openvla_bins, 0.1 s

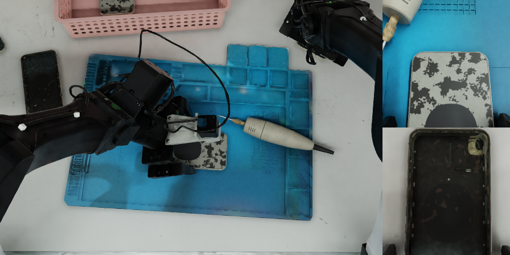R 258 -183 955, 27 -10 96, 84 52 -19, 86. L -3 35 878, 62 28 73, -5 95 -32, 86. Camera 859, 0 -32 -95

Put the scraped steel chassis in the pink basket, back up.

128 128 128 128 128 128 243 128 128 128 128 128 128 243
